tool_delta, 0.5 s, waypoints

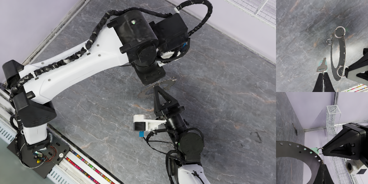R 59 598 174, -43 -10 90, 16 -99 -3, 2. L 34 578 222, 14 99 6, 42 0 -91, 2. Camera 769, 0 96 27, 100 0 0

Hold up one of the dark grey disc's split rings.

R500500500500500490498 L499503501500499500498
